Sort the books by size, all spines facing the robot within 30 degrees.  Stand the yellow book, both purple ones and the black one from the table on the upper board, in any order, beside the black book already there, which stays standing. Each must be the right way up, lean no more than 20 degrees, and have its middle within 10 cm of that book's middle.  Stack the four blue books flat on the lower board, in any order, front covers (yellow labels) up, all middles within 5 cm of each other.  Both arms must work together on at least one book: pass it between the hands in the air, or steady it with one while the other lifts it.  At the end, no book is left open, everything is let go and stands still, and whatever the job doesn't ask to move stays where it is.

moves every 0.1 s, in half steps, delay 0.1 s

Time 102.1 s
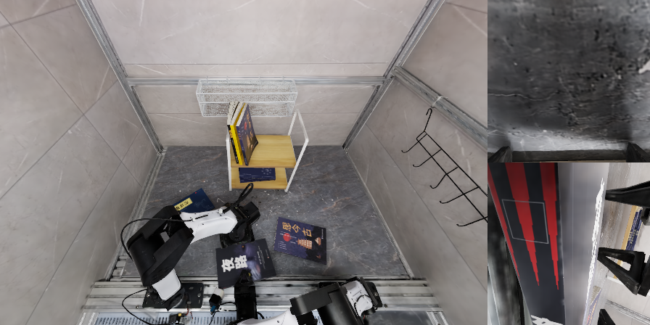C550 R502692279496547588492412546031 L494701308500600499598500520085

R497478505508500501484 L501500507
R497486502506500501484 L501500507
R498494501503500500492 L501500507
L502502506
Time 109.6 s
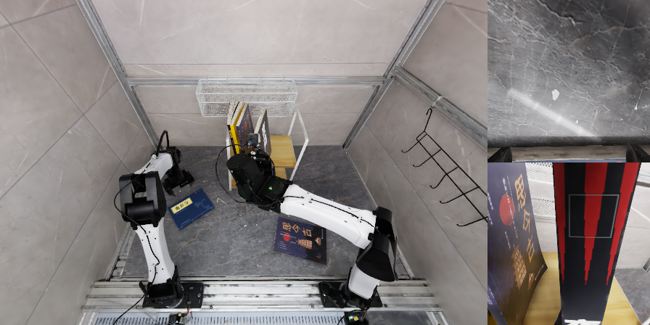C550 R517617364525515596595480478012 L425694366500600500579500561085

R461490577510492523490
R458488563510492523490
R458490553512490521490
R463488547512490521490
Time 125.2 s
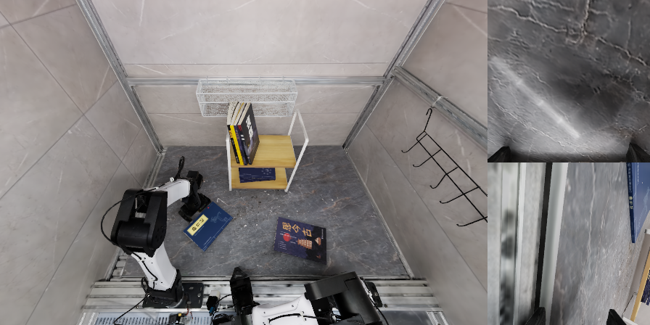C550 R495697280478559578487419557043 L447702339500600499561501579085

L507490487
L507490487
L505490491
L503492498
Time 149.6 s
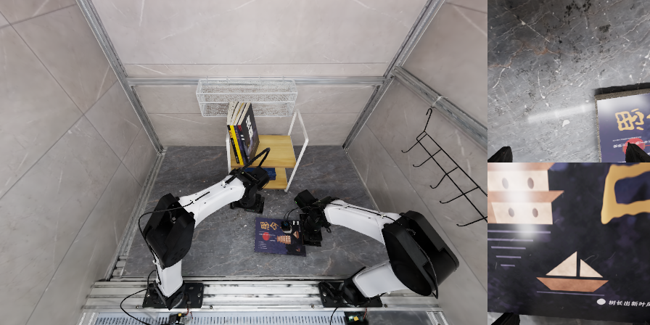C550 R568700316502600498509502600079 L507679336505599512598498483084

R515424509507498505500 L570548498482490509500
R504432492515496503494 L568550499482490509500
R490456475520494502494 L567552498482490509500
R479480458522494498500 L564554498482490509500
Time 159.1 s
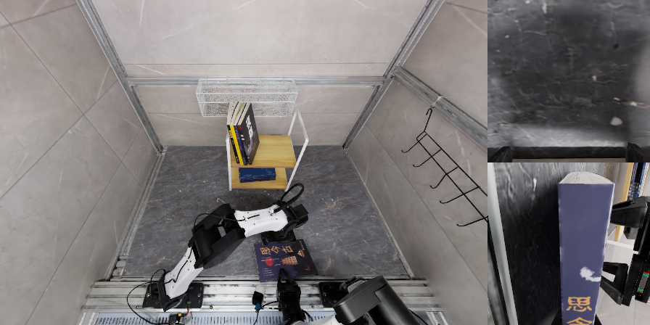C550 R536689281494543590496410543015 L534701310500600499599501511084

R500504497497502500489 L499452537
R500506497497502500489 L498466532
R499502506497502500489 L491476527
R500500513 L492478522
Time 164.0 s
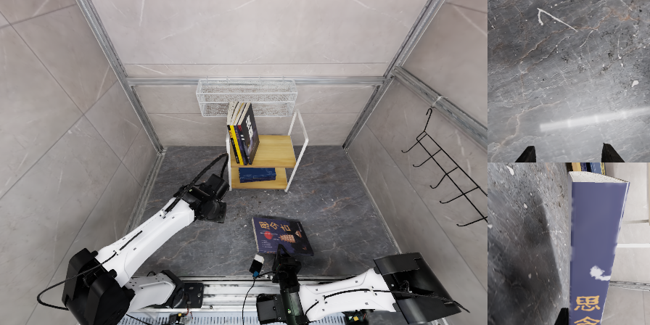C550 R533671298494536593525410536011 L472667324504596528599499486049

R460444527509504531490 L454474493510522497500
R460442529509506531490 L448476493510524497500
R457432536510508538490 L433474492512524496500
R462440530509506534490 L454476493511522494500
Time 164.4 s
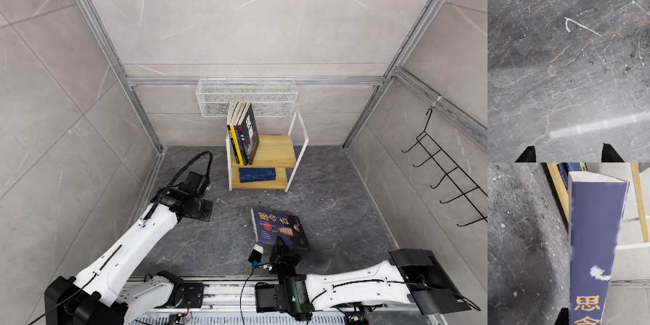C550 R531665303494532594536413532011 L460663325505594533598501482049

R460438529510504535490 L459476494511526494500
R458434531510506535490 L458476495509528495500
R457426539509508541490 L439470497513526494500
R460434529509506537490 L462472497513526494500
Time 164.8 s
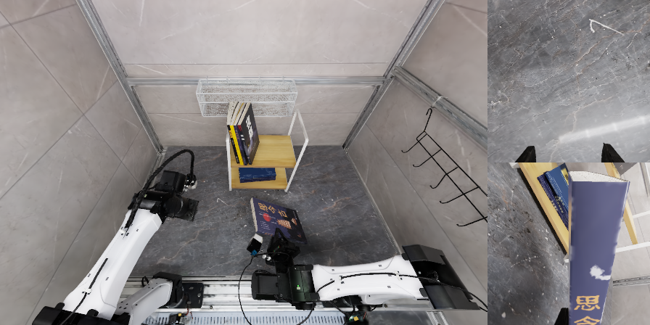C550 R530659307495529596545415528011 L450661325506593536598502479049

R456424535511506543490 L496476498512526493500
R454416539512508547490 L521480501509524493500
R454416542512510547490 L522482503509518493500
R454402544514510553490 L521480504509512493500
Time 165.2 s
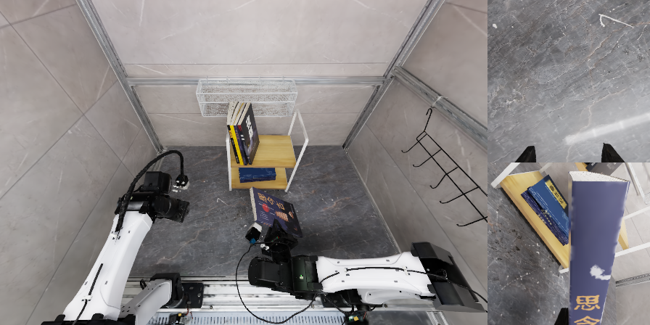C550 R528653312496526597555420524011 L443659324508593536596502473049

R452398546513510556490 L519480505509510493500
R455404543514508553490 L515482506509506495500
R454398544513510556490 L509486505508504497500
R453394547515508557490 L505492503
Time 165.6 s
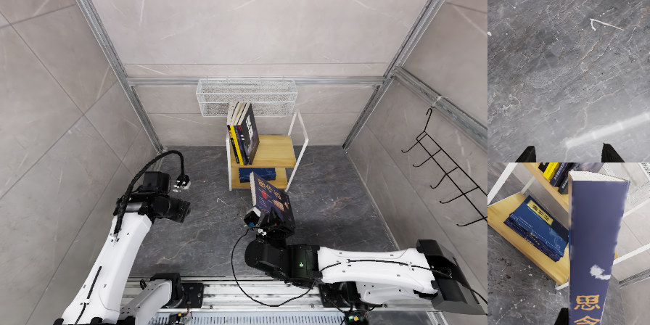C550 R524642320499520598570430515011 L445658324512592538595500469049

R455402543512508554490 L504496505
R455404546513508556490 L501498504
R450408547513508556490 L501498504
R451418544512506551490
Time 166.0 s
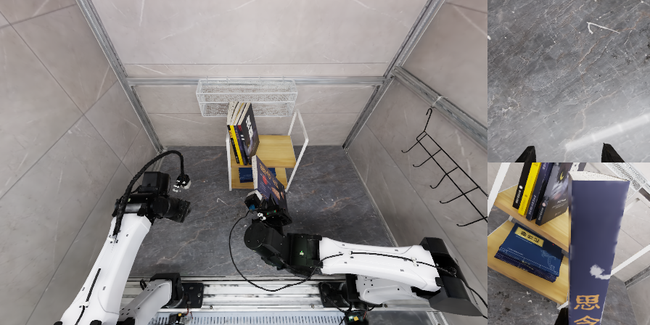C550 R522630326502515599582443507011 L445657325513591539595500468049

R452412546514506553490
R452406548515506557490
R455412546514504553490
R456410550515504554490
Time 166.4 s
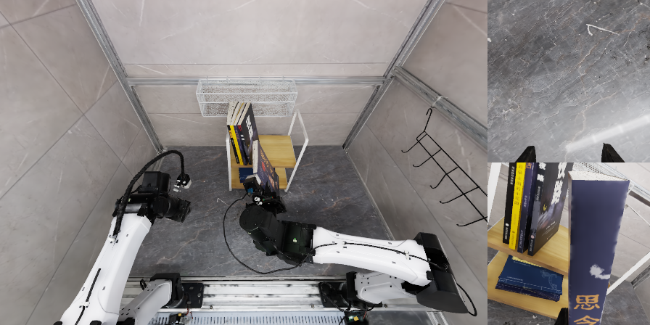C550 R518621333507511599590456499011 L445657325513591540595500468049

R458412556515504557490
R457422549514502553490
R464440564513502546490
R468456576513500538490
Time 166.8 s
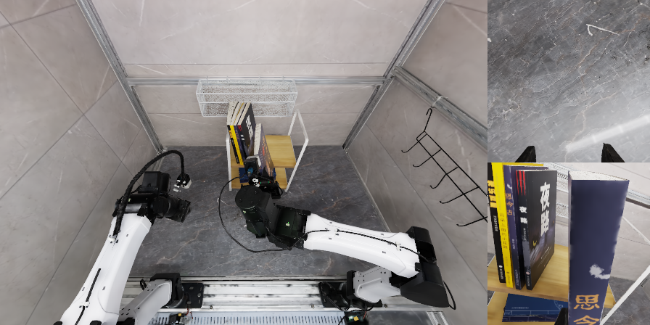C550 R516612340512508599595471490011 L445657325513591540595500468049

R470468578510498533490
R467474584511494530490
R463474585511488527490
R461474587511486527490
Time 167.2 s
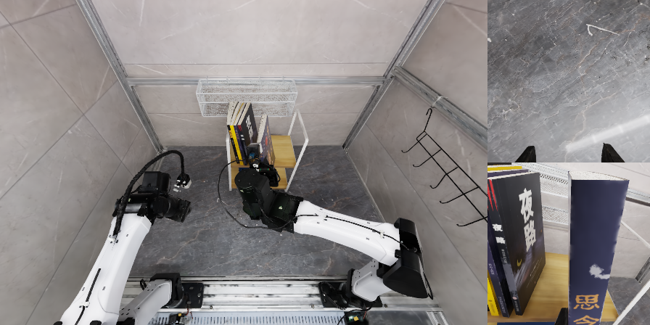C550 R518612350520508598595474482011 L445657325513591540595500468049

R462476594511488524490
R462476597511488524490
R458474589513486523490
R454482580513486523490
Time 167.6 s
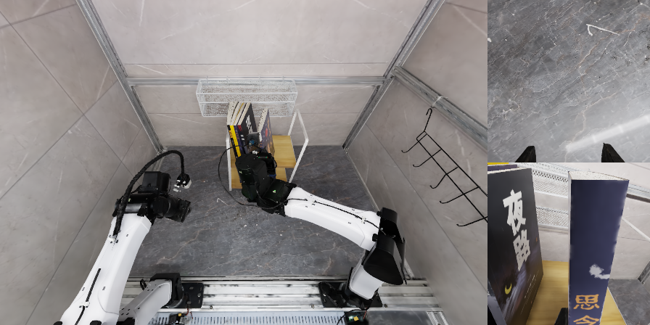C550 R519614364524509597595476478011 L445657325513591540595500468049

R451486570515484522490
R447484559516484523490
R448484551516484523490
R451480544516484523490
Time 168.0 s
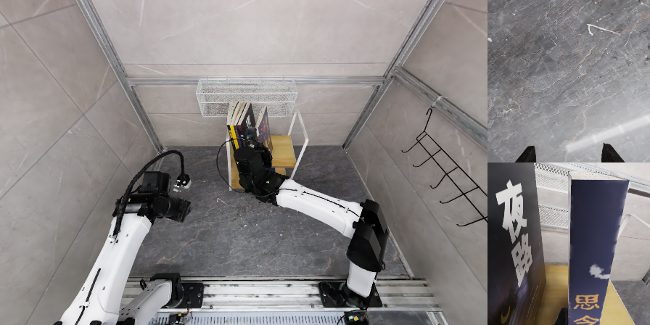C550 R517618373526510596594476477011 L445657325513591540595500468049

R453480540516484523490
R454484539516484520490
R458484533515484519490
R454488529512484519490
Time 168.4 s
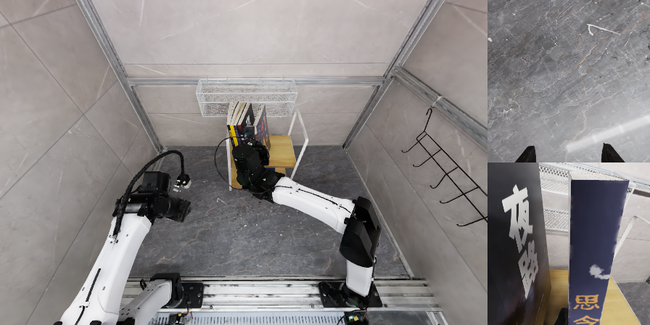C550 R516618376526509596594478476011 L445657325513591540595500468049

R454492526512484519490
R451496526512484519490
R452500523511484517490
R452500523511482517490
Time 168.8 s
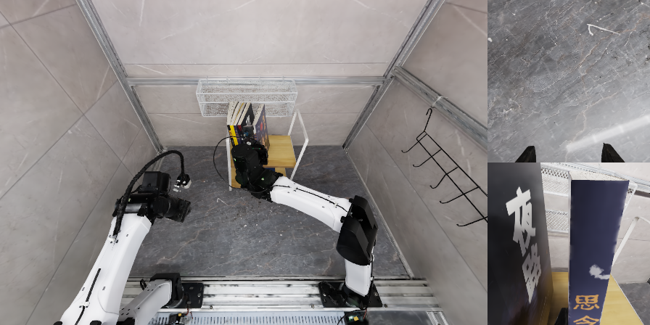C550 R515619377527508596594478475011 L445657325513591540595500468049

R453500522511482517490
R455500520510482515490
R455498520510482515490
R455500520510482515490
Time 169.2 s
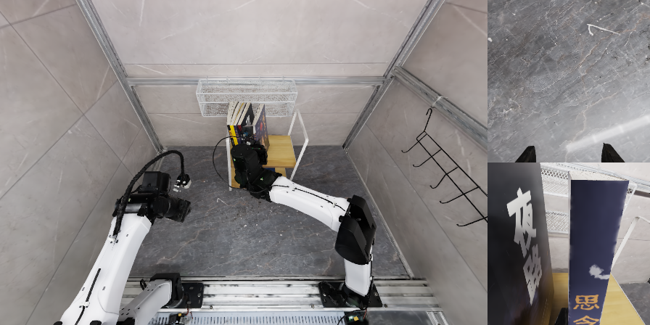C550 R514619377527507596594479475011 L445657325513591540595500468049

R454498519510482515490
R460498517508482514490
R464496513507482512490
R472496510506484511490
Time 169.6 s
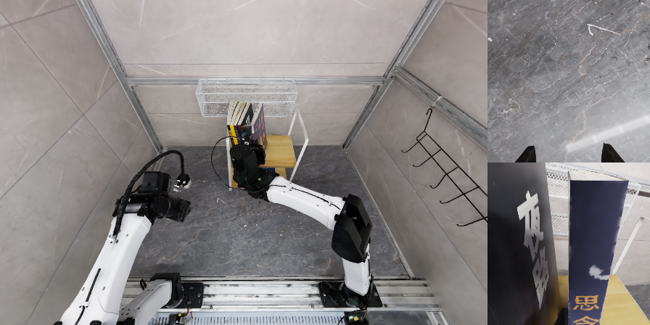C550 R512619379526506596595482475011 L445657325513591540595500468049

R477496506503486508490
R484496502502490506490
R493496501
R496496501
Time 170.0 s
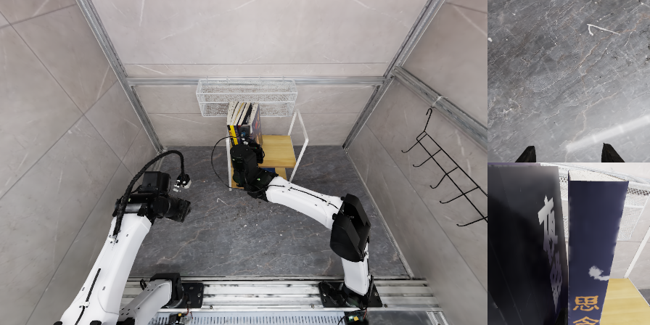C550 R510619380521505598597485480011 L445657325513591540595500468049

R497496500
R499496498
R499496498
R499496498
R499496498
R499496498
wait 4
R500498497500500500509
R503500498
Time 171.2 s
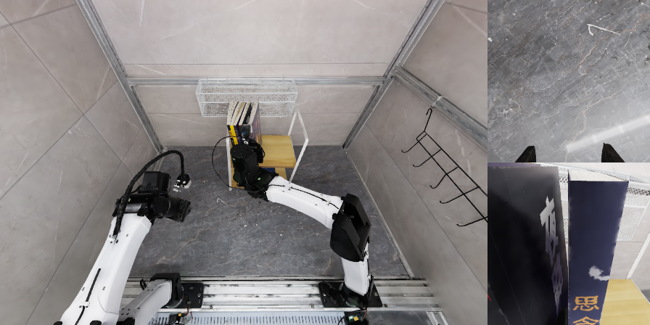C550 R510619380520505598597486481011 L445657325513591540595500468049

R506500498500500500514
R508502497500500500508
R506502469
R500504442
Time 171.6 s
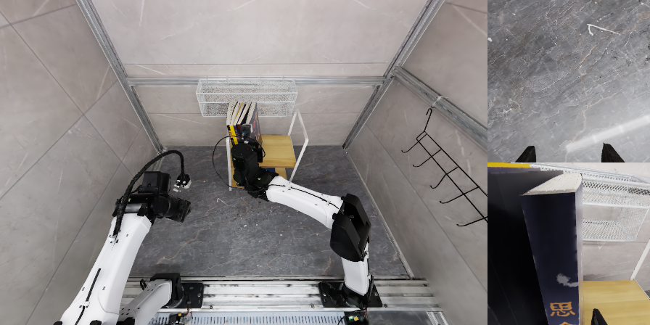C550 R509619381519505598598489482021 L445657325513591540595500468049

R498502417498504494500
R500494403498508494500
R507478403499510496500
R514470408499514493500
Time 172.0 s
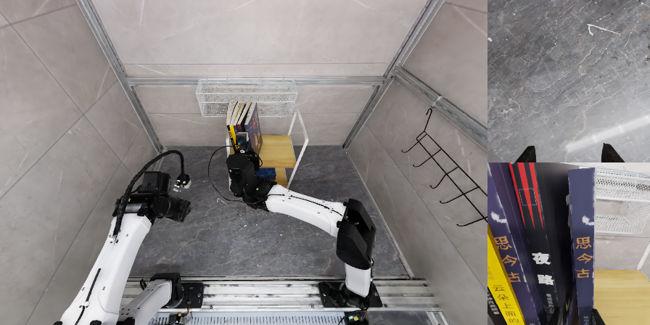C550 R503620370512505599599490488019 L445657325513591540595500468049

R530468418498520491500
R545478447497524487500
R548482454496524485500
R547484460496524485500
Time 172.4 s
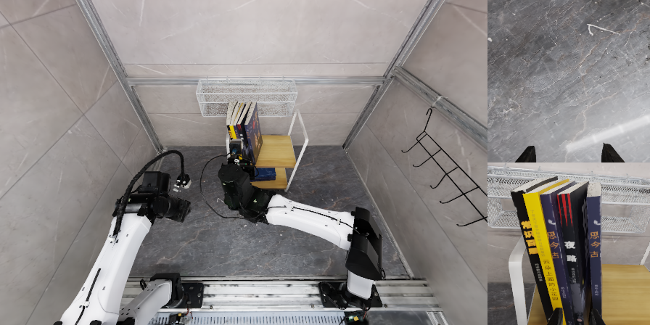C550 R499615359510505599599493491019 L445657325513591540595500468049

R542480457496522485500
R541474458497520487500
R543470464500520490500
R546468468500520490500
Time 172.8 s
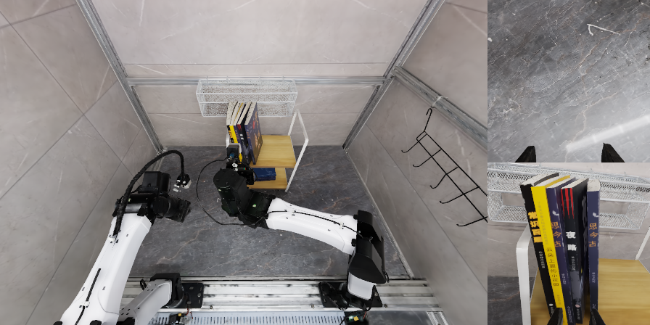C550 R498616354510506599599490490019 L445657325513591540595500468049

R546468471501522492500
R545468472501520489500
R543470471501520489500
R543472474501520489500
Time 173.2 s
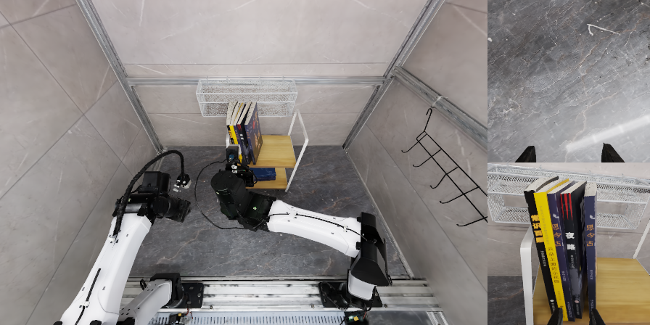C550 R498614351510507599599491490019 L445657325513591540595500468049

R545472480501520489500
R546474484501520489500
R547476488501520489500
R547476488501520492500
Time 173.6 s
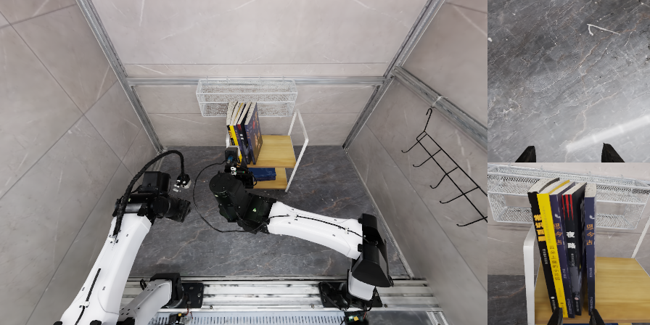C550 R498613350511507599599490490019 L445657325513591540595500468049

R547474488501520492500
R547474488501520492500
R541478491501518492500
R532486492502514493500
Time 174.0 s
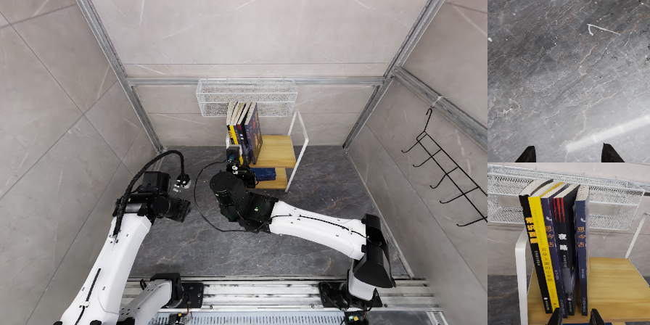C550 R501611349514507599599489487019 L445657325513591540595500468049

R519496495501512494500
R509506498501508494500
R503508500499504496500
R497508502
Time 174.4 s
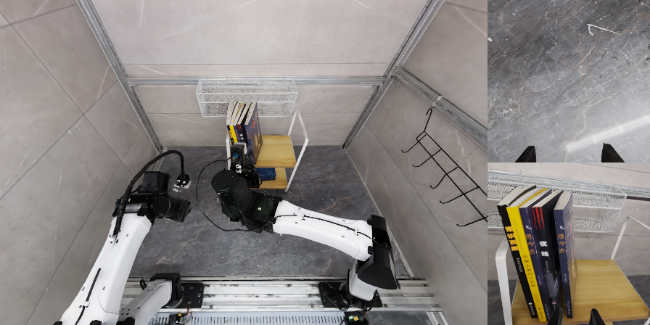C550 R504609348520505598597488481019 L445657325513591540595500468049

R494510502
R494508502
R494508502
R494508502
R494508502
R494508502
R494508502
R494508502
R494508502
R496506501
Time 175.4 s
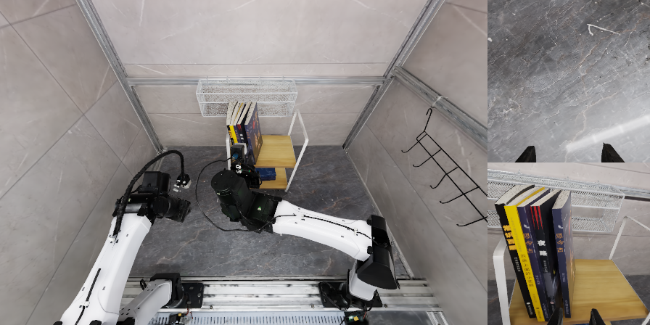C550 R504609348520505598597487480019 L445657325513591540595500468049

R496502501
hold
hold
hold
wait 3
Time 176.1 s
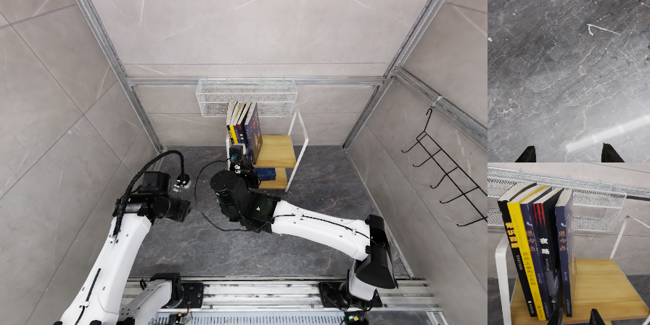C550 R504610348520505598597486481019 L445657325513591540595500468049

done
